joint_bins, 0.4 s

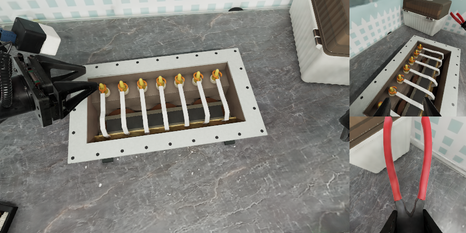R joints -4 58 34 -25 26 36, 270 -396 137, 56 -48 -68, -72 -68 -11, 32. L joints -4 76 51 -11 50 29, 345 160 227, 49 -78 -39, -84 -54 2, 42. Camera 102 23 565, 42 -5 -91, -9 -100 1

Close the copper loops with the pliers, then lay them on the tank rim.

157 94 127 111 131 124 0 122 137 156 92 130 115 116
